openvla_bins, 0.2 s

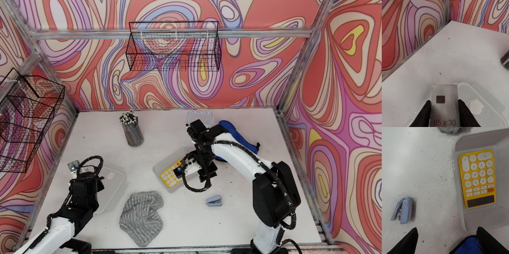R 27 176 854, -21 63 75, -49 -73 47, 70. L -410 195 857, -45 -32 84, 86 -39 32, 31. Camera 905, -1 -63 -77

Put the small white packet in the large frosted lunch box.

155 156 120 118 144 143 180 167 112 126 128 148 161 26
